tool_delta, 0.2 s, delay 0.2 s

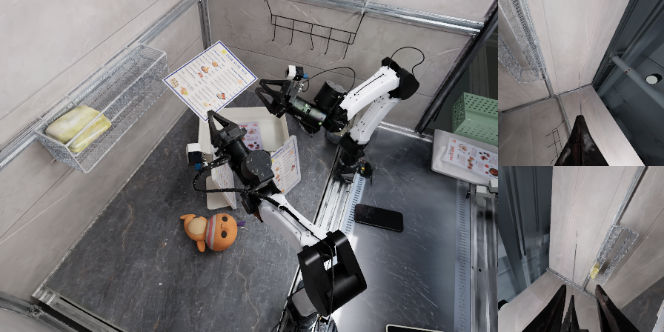R 36 525 661, -88 -37 28, -25 89 38, 42. L -92 513 537, -55 -43 71, 31 -90 -31, 0. Camera 955, 0 80 60, 100 0 0

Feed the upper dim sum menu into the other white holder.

R497490529502497512484 L500500500500500500499
